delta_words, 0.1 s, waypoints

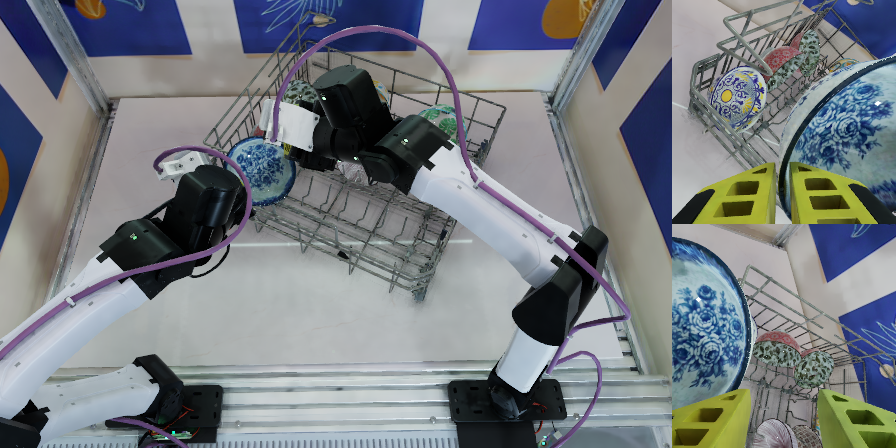R -72 587 525, -61 52 60, 23 -61 76, 34. L -174 654 459, 8 53 84, 85 -48 22, 5. Camera 938, -1 86 52, 100 1 0

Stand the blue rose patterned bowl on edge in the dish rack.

R right 9 up 26 tipnear 1 cw 6 tipleft 3 close 1 L right 18 up 16 away 29 tipaway 10 ccw 6 tipright 7 close 5
